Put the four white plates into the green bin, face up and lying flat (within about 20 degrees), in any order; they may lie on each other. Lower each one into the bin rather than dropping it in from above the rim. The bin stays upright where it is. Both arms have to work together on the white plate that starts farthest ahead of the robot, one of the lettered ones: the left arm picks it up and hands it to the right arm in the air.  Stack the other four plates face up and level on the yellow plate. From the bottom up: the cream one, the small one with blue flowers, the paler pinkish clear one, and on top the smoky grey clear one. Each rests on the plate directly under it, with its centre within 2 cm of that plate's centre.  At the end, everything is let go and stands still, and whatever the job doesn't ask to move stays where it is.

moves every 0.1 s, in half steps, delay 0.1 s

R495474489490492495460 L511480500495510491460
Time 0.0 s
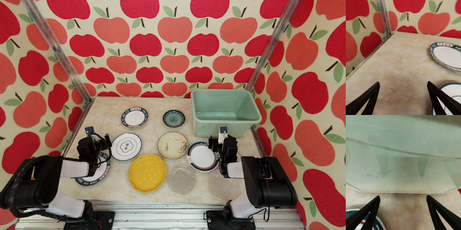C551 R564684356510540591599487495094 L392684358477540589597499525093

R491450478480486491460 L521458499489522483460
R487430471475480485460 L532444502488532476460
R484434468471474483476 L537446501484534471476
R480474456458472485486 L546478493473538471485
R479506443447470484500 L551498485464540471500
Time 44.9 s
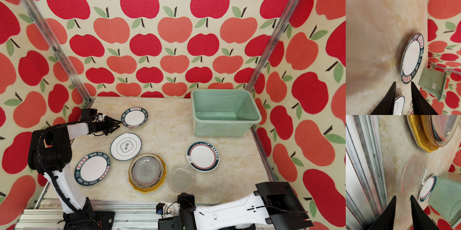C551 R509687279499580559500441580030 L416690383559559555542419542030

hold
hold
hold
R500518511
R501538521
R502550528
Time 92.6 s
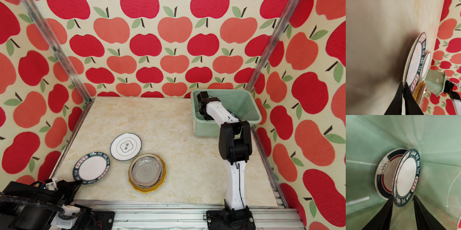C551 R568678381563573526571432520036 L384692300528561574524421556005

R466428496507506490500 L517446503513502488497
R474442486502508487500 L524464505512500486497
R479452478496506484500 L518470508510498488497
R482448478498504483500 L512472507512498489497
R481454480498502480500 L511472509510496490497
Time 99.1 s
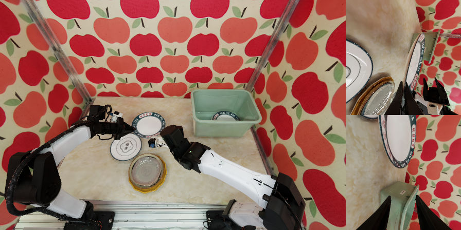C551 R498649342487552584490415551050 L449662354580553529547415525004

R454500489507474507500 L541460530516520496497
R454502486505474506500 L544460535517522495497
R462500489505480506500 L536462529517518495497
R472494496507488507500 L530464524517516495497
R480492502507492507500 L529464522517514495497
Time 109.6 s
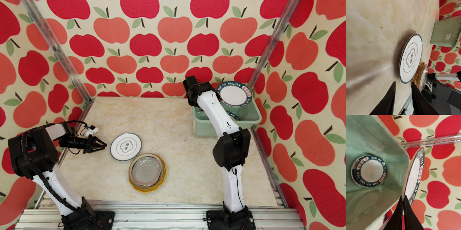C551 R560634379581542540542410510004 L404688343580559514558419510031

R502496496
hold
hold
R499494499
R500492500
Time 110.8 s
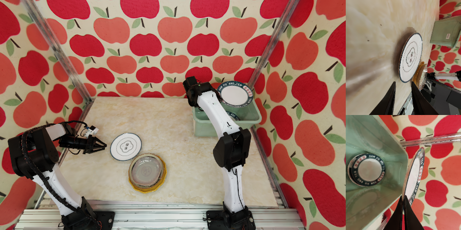C551 R560634378582541540540409511004 L405688343580559513558419510031

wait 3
R503530506497504511497 L510512505
R507560513494510520497 L518524505
R509582516491512525497 L525530506
R509616519481512526497 L529530508
R505646517474510527497 L534526512
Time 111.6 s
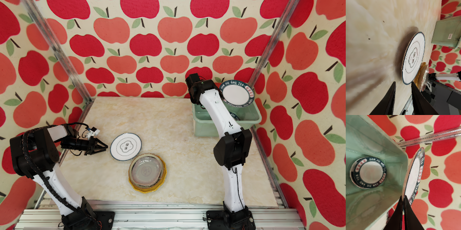C551 R562634379580545538547412505004 L406692342580559513558419511031

R501648516472508529497 L532522514
R500644511474504527497 L528516515501496499494
R501644507474500527497 L522510515503496497494
R500644508475498526497 L519506515
R498640510476492528497 L515504513
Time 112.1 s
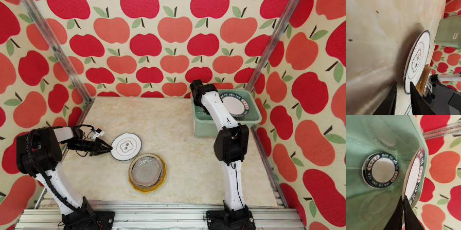C551 R565653381574560529559421513004 L410696343579559513558420512025

R498632513479490528497 L512502510
R494608511484490524497 L510502507
R493590510487490521497 L510502505
R491582511491490520497 L510502505
R491582505488490517497 L508502503
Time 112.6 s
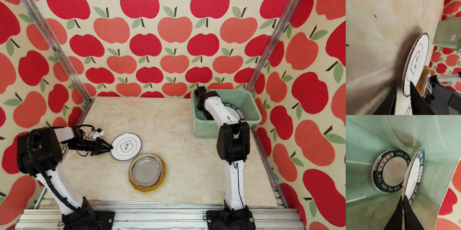C551 R567670382566571526567429521004 L411696344580558514557419512025

R493574501488492517497 L508502503
R490560501490492515540 L504504502501502501475
R486554497488494514540 L503502500500502503475
R483552491485494514533 L499498499500500503491
R483550488485496514508 L496498498
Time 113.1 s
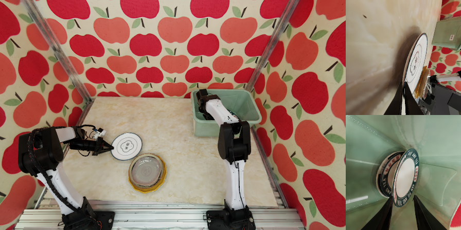C551 R568676382562574526570433524043 L413696344581557515556418510005

R478548485484496512500 L496482498499500501500
R475542482484496512500 L496464498500500500500
R471500483491502503480 L496436498500500497496
R468456486497508494480 L496408498502500493496
R471430489505510485490 L496414501504500493496
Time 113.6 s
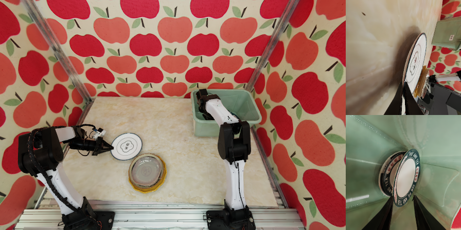C551 R566674382560575526571434525036 L413694344581557513556418512005

R476430487506510478500 L499426501506500495496
R485456473498510474500 L501448499504500493496
R494482470491510478500 L501458499504498493496
R495474474495506477500 L500460500506498495496
R491472476495502474500 L500460503506498495496
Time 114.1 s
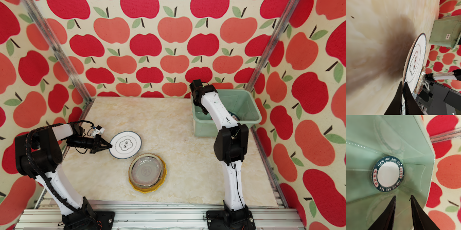C551 R562653383570563533564424511031 L413689344581557512556418512005

R488470476495498474500 L498464504507498496496
R485462478498496477500 L498472507506498495496
R488458478501496480500 L500482506506498495496
R491462478499494482500 L503492503
R491474478496494481500 L504498502
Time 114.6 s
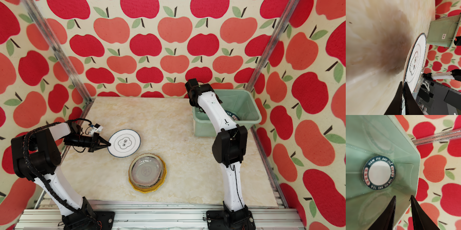C551 R560644381578551537552415508031 L412684344582556514555417510005

R489490483493492484500
R488504490493492487500
R487508495493494490500
R487508495493494490500
R486506497495494491500
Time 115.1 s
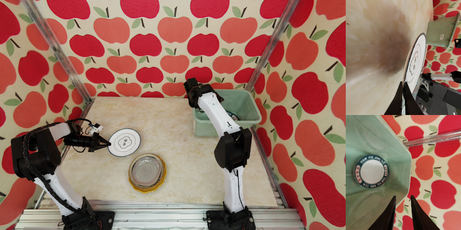C551 R560638378580544540545411507031 L413684344582555514554416510005

R486504494495494491500
R489508497495494494500
R490516498493496496500
R492522500492496497500
R490526501490498498500
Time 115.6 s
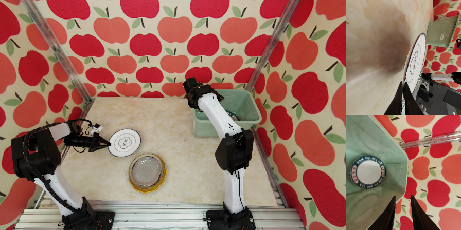C551 R560634378581540542541409506031 L413684344582555514554416510005

R489528500490498498500
R490528498492498500500
R492528500492498500500
R494526500492498500500
R497520500493500501500
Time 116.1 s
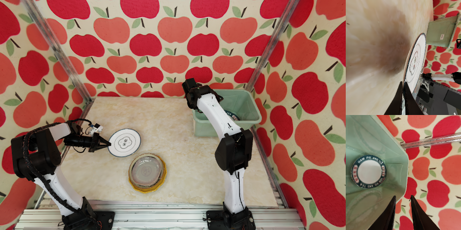C551 R559635378581540543541409508031 L413684344582555515554416509005

R499516501
R497516503
R496514504
R497512506
R496506504
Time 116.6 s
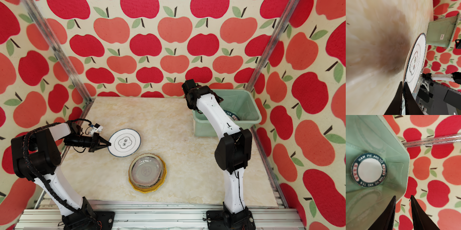C551 R559637377582540541540409510031 L413684344582555515554416509005

R497502503
hold
hold
hold
hold
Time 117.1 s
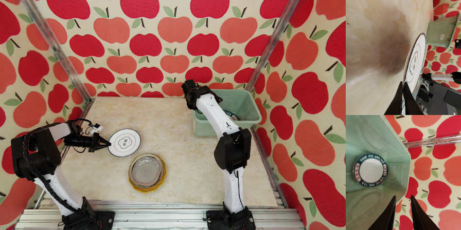C551 R558638377581541541541409511031 L413684344582555515554416510005

hold
R479498489500486500520 L514490506
R458496479499474501520 L529482514
R439492467499462501510 L542474521
R430466467504456504500 L549470526501498499496
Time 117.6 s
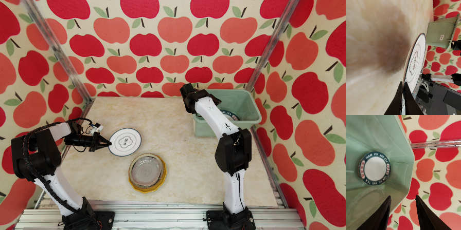C551 R555642375579543544539410519050 L414683345582555514554417510005

R433454470510456507500 L549470528
R436458472508456506500 L546470531502494496496
R436472475507456504500 L547470533504494496496
R433480475504454502500 L547468533504494496496
R430482475503454503500 L547466535504494496496
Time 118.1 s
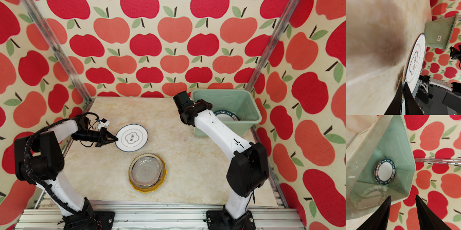C551 R543639368564545562535411528050 L423678348582556514555417510005

R430478472504454504500 L546466537506494495496
R430478472507454504500 L547464538506496495496
R432482471507454504500 L547462541507496496496
R432486471506454503500 L548458543510496496496
R430488472504454504500 L547452547513496496496
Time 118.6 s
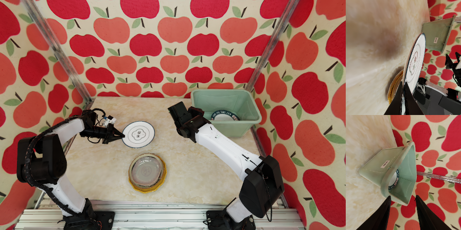C551 R528641360542548577524412541050 L434674351582555514554417514005

R429492471504454504500 L547448550516496496496
R429494471507454504500 L545446551517496498496
R429496471507454504500 L548448551517496498496
R429496471507454504500 L548448551516496499496
R427492472508454506500 L547448550516496499496
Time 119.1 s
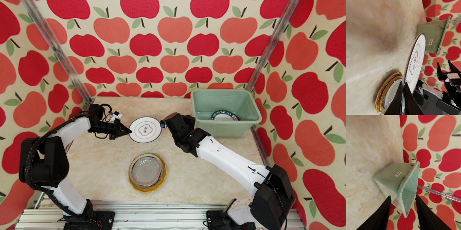C551 R515645352520550584511414549050 L443668355583554515552416514005

R427492469508452506500 L545450548514496500496
R426492468508452506500 L544454547514498500496
R426492468508452506500 L542456545516498502496
R445484480510466507500 L528468542516496502496
R450482481510468507500 L527476540514496503496
